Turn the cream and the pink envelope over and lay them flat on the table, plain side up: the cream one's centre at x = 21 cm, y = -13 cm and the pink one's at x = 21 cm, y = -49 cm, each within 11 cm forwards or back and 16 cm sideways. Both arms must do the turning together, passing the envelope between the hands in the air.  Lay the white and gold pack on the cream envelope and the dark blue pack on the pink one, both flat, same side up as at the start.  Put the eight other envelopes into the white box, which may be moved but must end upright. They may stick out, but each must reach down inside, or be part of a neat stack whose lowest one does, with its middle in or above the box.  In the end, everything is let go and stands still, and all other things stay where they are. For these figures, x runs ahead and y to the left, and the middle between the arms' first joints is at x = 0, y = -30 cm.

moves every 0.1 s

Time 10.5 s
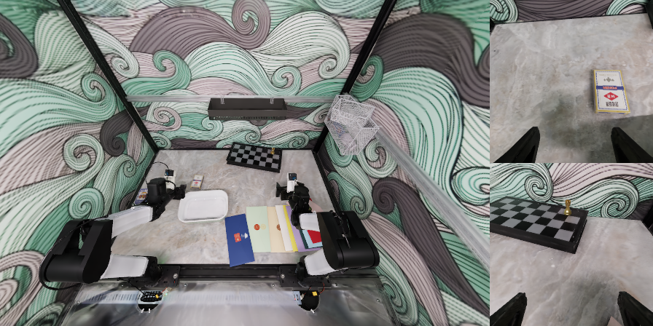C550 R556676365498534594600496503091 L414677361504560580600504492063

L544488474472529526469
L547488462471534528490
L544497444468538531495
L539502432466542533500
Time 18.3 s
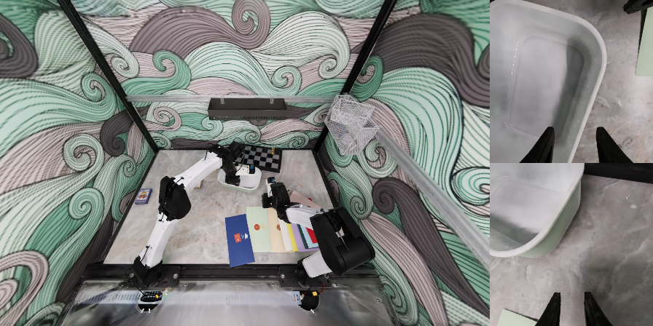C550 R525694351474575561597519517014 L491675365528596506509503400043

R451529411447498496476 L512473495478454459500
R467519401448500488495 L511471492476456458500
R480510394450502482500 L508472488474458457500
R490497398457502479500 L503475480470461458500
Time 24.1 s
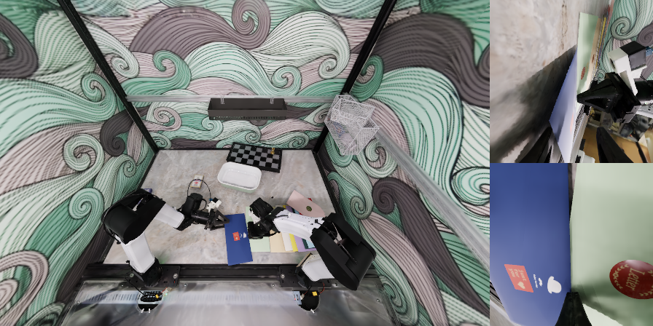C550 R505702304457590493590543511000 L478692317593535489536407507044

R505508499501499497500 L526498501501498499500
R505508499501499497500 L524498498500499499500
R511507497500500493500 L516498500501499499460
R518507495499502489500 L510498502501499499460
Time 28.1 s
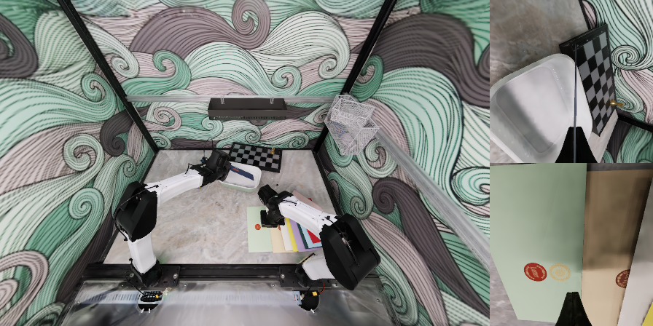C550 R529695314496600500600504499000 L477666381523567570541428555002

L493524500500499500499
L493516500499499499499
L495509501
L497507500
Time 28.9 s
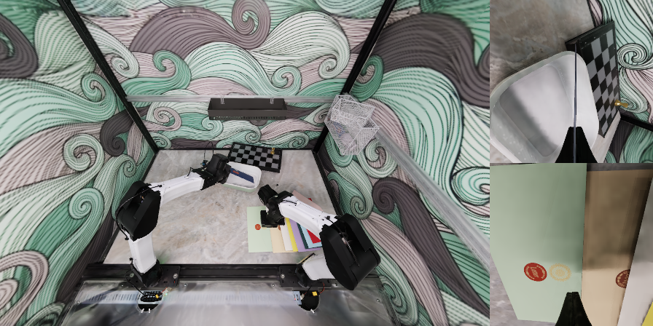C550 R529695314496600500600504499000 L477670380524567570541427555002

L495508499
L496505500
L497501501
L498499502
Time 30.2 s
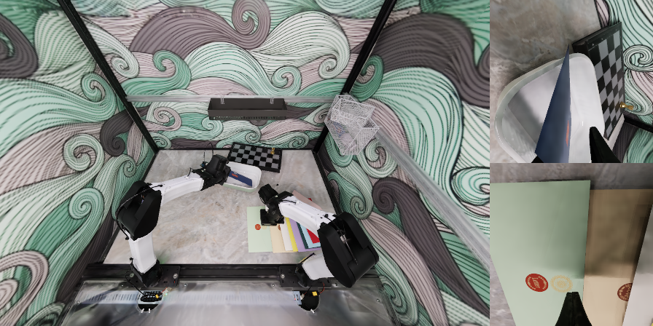C550 R529697317494600503600506500000 L476673380523569569541429558029

R508514491495501497500 L486490473496496505500
R506511493496501498500 L502467470501506498500
R505510493496500498500 L523443469507517490500
R505510494497500498500 L548443464512530482515
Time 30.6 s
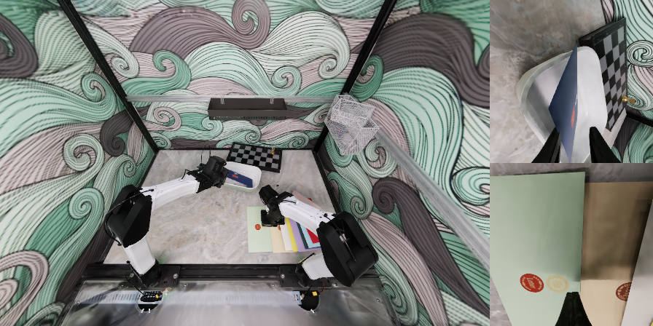C550 R530697316495600502600505499000 L476667373528569567541429557033

R504510494497500498500 L565456458515540478515
R504509494497500498500 L567491442512547479508
R502505496 L566514430510551480500
R501502499 L554518416511553480500
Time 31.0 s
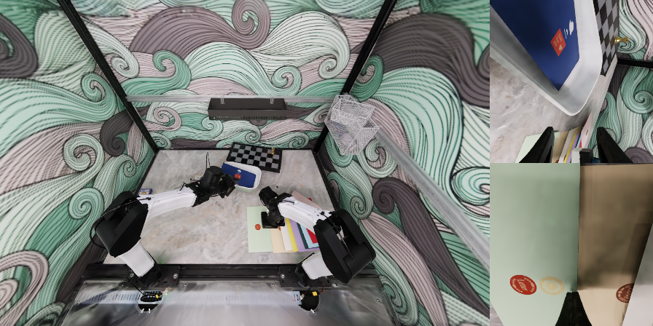C550 R531700314496600499600504499000 L490672355564559550546419536044

L547509409513554477500
L533500404515553476500
L522494401516551475500
L512498415514541479500
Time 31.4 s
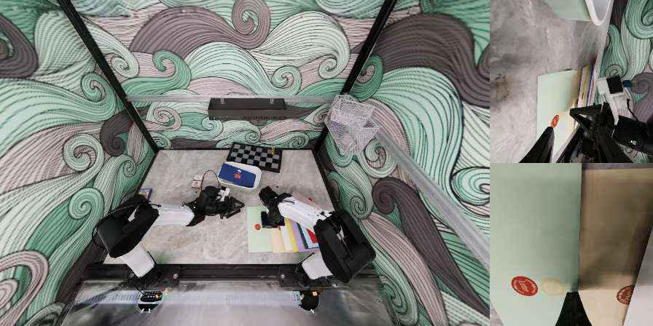C550 R530700315496600500600504499000 L495681328589544515542410512044

L507504430512531483500
L506510457508519489500
L506514476504510494500
L506506494503504496500
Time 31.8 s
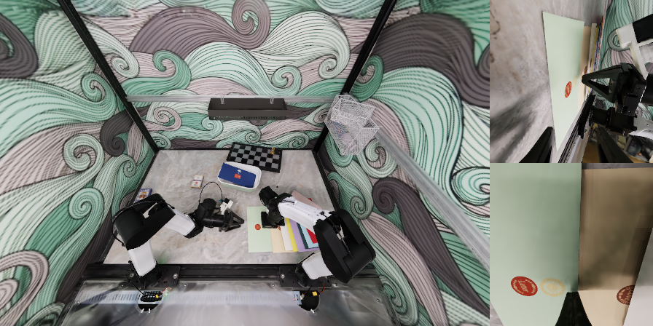C550 R530700315496600500600504499000 L495690315593538500538407505044

L505499501503500498500
L504493501503500498500
L504493501502500498500
L504493501502500498500
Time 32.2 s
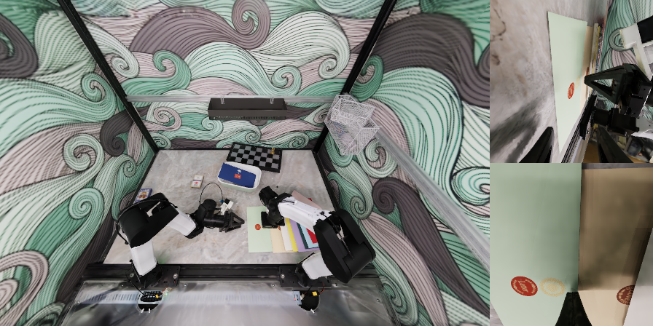C550 R530700315496600500600504499000 L495690315593537500537407505044

L504493501502500498500
L504493500503501498500
L504493501503501498500
L503493500503501498500
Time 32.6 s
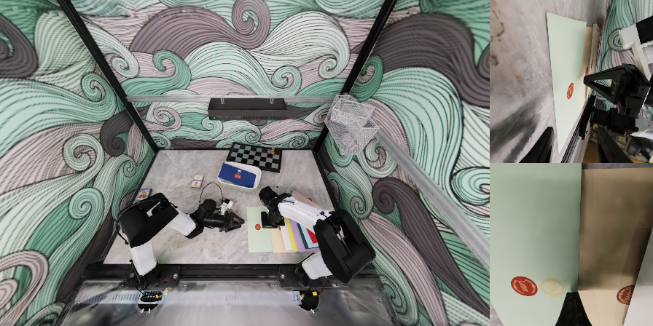C550 R530700315496600500600504499000 L495690315593537500537407505044

L503494500
L503495500
L502495500
L501496501
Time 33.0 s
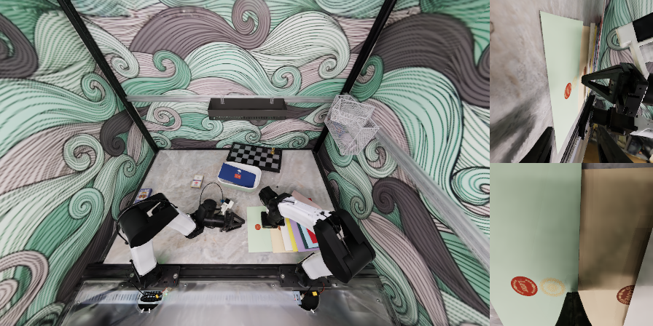C550 R530700315496600500600504499000 L496689315593536500536407503044

L501497501
L500497501
L500498501
hold
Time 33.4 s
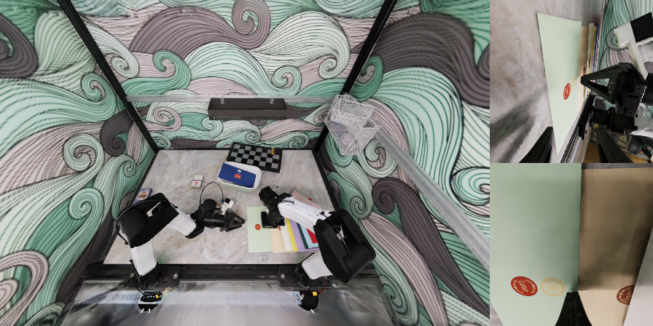C550 R530700315496600500600504499000 L496689315593536500536407502044

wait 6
R502501500 L501500500
R503501501500501500500 L503500501
R503505500 L505502501
R501508500 L507505500
R498511499501499502500 L508509499
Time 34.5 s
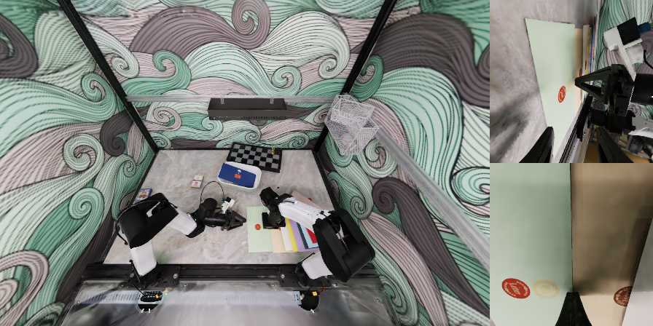C550 R532701314497600498600503498000 L497687316594534501534406500044

R494512501502499503500 L509512498
R489509503502497509500 L508516498497499502500
R486508503502495515500 L507518497496499502500
R487507503502495520500 L504517497496499502500
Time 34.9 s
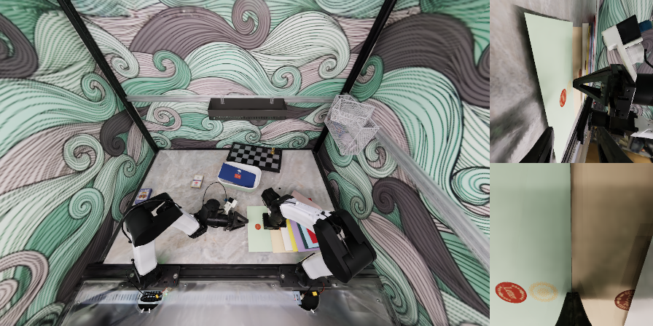C550 R532702314492600499600508499000 L500689316594534500534406499044

R487506503503495524500 L503515498497499502500
R489506503503496525500 L501512498497499502500
R491506503503496524500 L501511498497499502500
R495507503502497520500 L500511498497499502500
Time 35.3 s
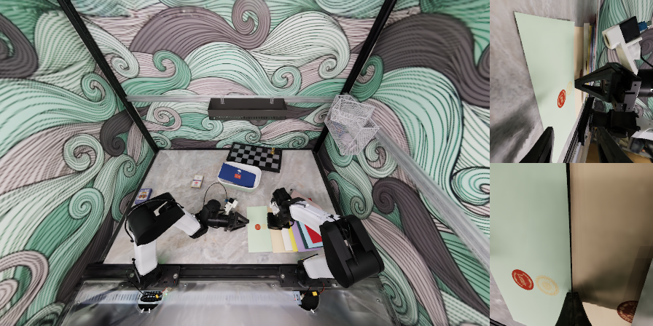C550 R531702314470595499595530498000 L501689316594534500534406499044

R499508502502499516500 L500511498497499502500
R499508502503499510500 L500512498496500502500
R499508502503498505500 L500510498497500502500
R499509502503497501500 L500506499
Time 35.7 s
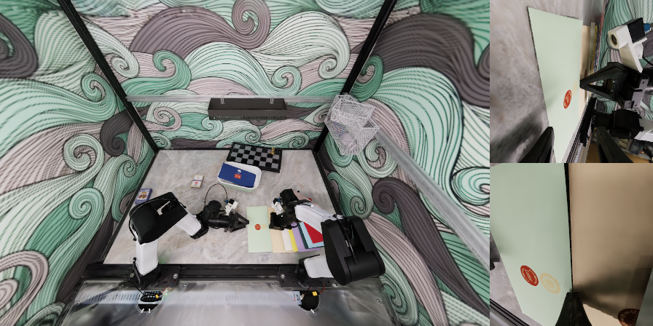C550 R531702314458591500591542497000 L501692315594535500535406502044

R500509502502498499500 L500502499
R500509502
R501509501
R501509501
R501509501502499498500
R501509501502499498500
R502509501502499498500
R502509501501499498500
R502509501501499497500
R502509501501499497500
R503506497500499497500
R504504494498498497500
R504497495499499497500
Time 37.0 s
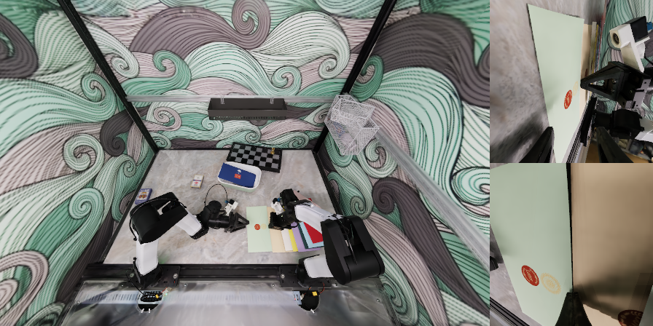C550 R531702314457590500590543498000 L501692315594535500535406502044

R504491497500499497500
R508489499500501494500
R510488501500502491500
R509488503500503485500
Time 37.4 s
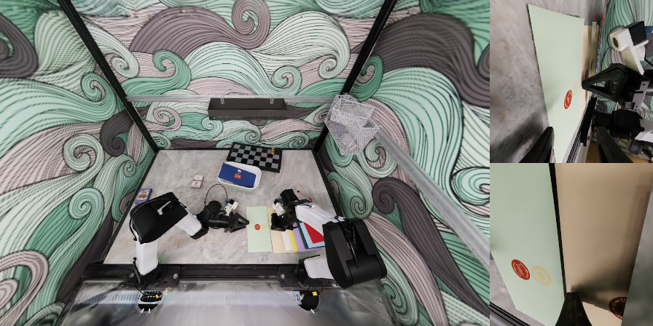C550 R534701312465594498593535497000 L501692315594535500535407502044

R508487505500504481500
R503486506501504477500
R501484508502504476500
R495488511504503481500
